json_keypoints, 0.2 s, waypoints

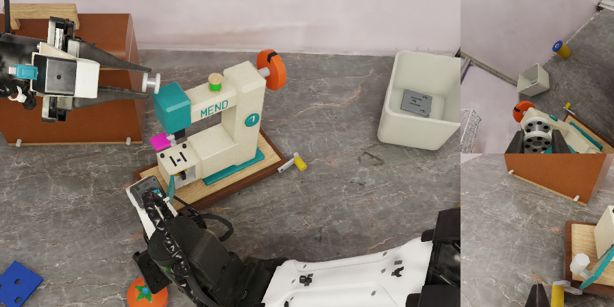R 266 92 96, 69 57 -45, 63 -78 -2, 0. L 320 83 335, 7 -97 -25, -68 14 -72, 21. Camera -29 0 681, 59 -4 -81, -2 -100 4
{"right": {"points": [183.0, 23.9, 150.7, 259.4, 99.5, 96.4, 271.9, 84.0, 96.0]}, "left": {"points": [311.3, 198.5, 364.7, 306.3, 85.4, 319.9, 334.1, 79.9, 349.7]}}

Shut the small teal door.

{"right": {"points": [202.8, 34.2, 143.0, 278.6, 108.8, 86.5, 291.2, 93.2, 86.4]}, "left": {"points": [311.2, 198.9, 365.8, 308.8, 85.4, 323.7, 330.4, 80.9, 346.6]}}
